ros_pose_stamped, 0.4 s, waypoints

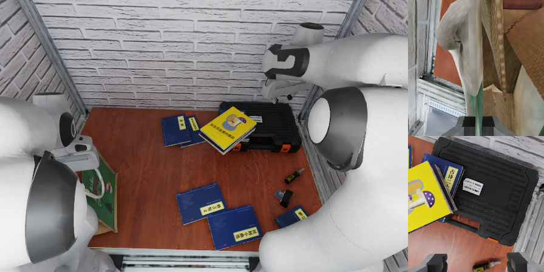R 560 -356 302, 0 0 -100, 35 -94 0, 53. L 238 389 215, -45 4 -89, 31 -93 -20, 5. Camera -115 -40 891, 63 -1 -78, 1 -100 3
right_pose: {position: {x: 0.5603, y: -0.3558, z: 0.3022}, orientation: {x: -0.984, y: -0.176, z: -0.001, w: 0.002}}
right_gripper: {position: 0.0532}
left_pose: {position: {x: 0.2376, y: 0.3889, z: 0.2151}, orientation: {x: -0.957, y: -0.175, z: 0.224, w: 0.062}}
left_gripper: {position: 0.0053}

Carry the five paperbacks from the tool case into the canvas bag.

right_pose: {position: {x: 0.5604, y: -0.3559, z: 0.3024}, orientation: {x: -0.985, y: -0.175, z: 0.000, w: 0.001}}
right_gripper: {position: 0.0556}
left_pose: {position: {x: 0.2341, y: 0.4100, z: 0.2132}, orientation: {x: -0.959, y: -0.187, z: 0.213, w: -0.023}}
left_gripper: {position: 0.0000}
